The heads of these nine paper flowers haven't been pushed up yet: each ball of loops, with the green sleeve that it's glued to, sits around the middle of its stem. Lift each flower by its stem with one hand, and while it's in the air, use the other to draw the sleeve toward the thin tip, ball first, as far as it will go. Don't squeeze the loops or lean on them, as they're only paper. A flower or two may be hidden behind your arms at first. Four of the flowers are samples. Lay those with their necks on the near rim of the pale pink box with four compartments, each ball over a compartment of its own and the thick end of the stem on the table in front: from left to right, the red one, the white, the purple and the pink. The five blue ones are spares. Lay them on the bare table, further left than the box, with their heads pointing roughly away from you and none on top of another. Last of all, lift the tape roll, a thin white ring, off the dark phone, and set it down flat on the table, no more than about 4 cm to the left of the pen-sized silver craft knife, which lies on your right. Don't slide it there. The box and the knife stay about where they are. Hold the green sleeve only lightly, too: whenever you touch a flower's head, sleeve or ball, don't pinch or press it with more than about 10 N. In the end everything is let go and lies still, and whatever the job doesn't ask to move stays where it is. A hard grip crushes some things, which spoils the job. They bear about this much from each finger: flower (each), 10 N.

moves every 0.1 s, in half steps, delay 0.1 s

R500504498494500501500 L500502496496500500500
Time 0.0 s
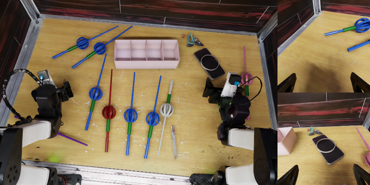C566 R587690348503525597600506495094 L417700348470546584595504531094

R499506494490500501500 L499506492492500501500
R499486494490500501500 L504498481488498497500
R500462498 L509486475485496494500
R500440504500500500500 L529468456484494486460
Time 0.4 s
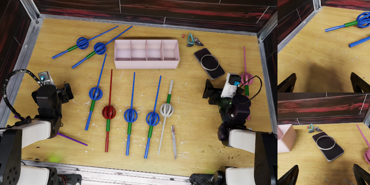C566 R587690346503529596600506495094 L417701345471551581595505531094

R501432510504500500500 L548460444481494480460
R501442510504500500500 L577470418475498477463
R501454508504500500500 L595484400469498476484
R501472506 L611502382463504478491
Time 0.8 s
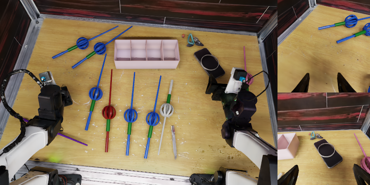C566 R587681347503525597600506495094 L428693338478556580596497528044

R501480506 L614508375462506482500
R501482506 L612508374463508490500
R501480508 L610504378467508496500
R501476508 L609500382474510503500
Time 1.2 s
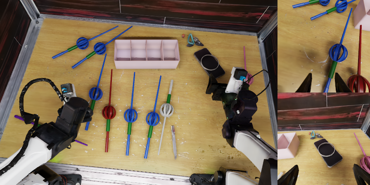C566 R587680347503527596600506495094 L456692318499571570599490512040

R501478508 L607498386479510509500
R500486504 L606500391485508512500
R500496502 L608498396494506513500
L600502409502504514500
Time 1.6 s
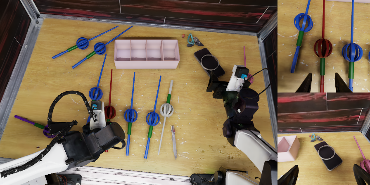C566 R587678348503524597600506495094 L477693301507578562600493497040

L589506423505502511500
L562510446509498511500
L542510465509496507500
L514508486509494507500
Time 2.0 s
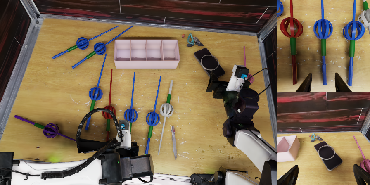C566 R587678348503524597600506495094 L495696287509580560599497489040

L498502500509494507500
L491496505509494507500
L491492507509496507500
L491492507509498507500
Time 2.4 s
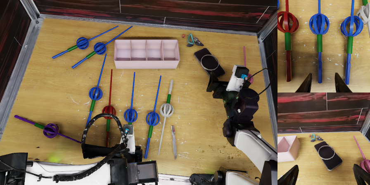C566 R587678348503524597600506495094 L497698285507579560600497491040

L491490507509498507500
L491490507509498507500
L491490507509498507500
L491492505507498505500
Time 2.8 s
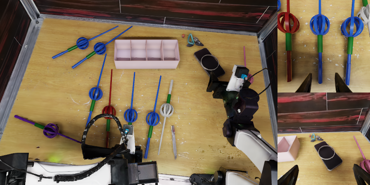C566 R587678348503524597600506495094 L497697286506578562600499492040

L493494505504498503500
L494498503
hold
hold
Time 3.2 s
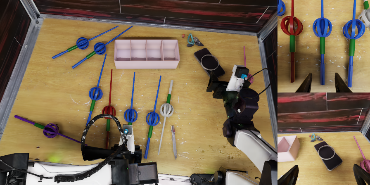C566 R587678348503524597600506495094 L496697286504577564600501493040

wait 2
L506506499
L510512499500502496500
L512528501499502494500
L512542501499500492500
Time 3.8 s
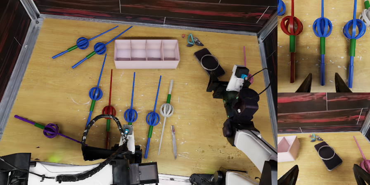C566 R587678348503524597600506495094 L497697286505577564600499493040

L502562500
L496572500
L494570499500502498500
L496564500500500498500
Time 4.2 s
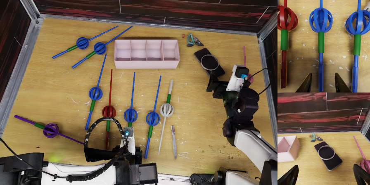C566 R587678348503524597600506495094 L496706286505577564600500493040

L496550500500500500500
L494538501
L494522501
L492512501
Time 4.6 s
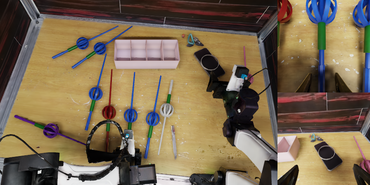C566 R587678348503524597600506495094 L496713286504577564600501493040

L494508501
L492510501
L490510501
L490510501
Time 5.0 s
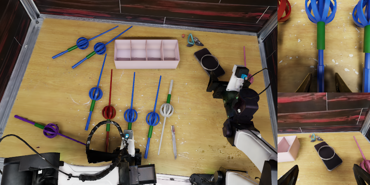C566 R587678348503524597600506495094 L496713286505577564600499493040

L492508501
L496504500
hold
hold
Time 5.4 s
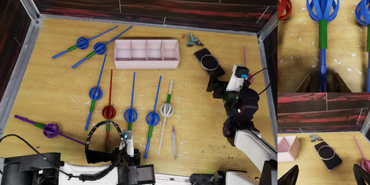C566 R587678348503524597600506495094 L495714286505577564600500493040

hold
L498500500498502502470
L498500500498502502470
L500500498498502502483
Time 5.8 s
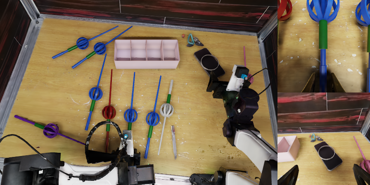C566 R587678348503524597600506495094 L495714286505577564600500493019

L500500498
hold
hold
R494506497495500507500 L496498497498500502500
R487510494492502515500 L492494497497500506500
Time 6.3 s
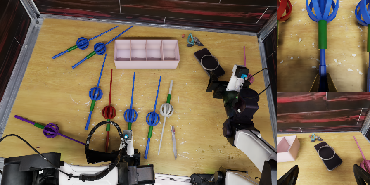C566 R587678348503524597600506495094 L495714286505577564600501492011

R460512487486500532460 L492476499497502506500
R435510478483498546460 L492458501497504506500
R392498471480492565465 L506430513496508497500
R369492466473492576485 L523406527494510487500
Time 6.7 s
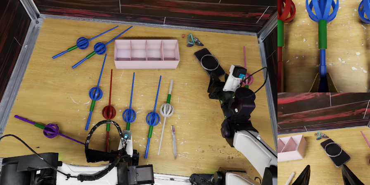C566 R580678347497528596598519498051 L493712286502577563599505490011

R346486462466490585492 L535394552491518473500
R340486459458492588500 L543392569488526465500
R337492455450494585500 L538398582485538458500
R339494455443498581500 L543398585486548449500
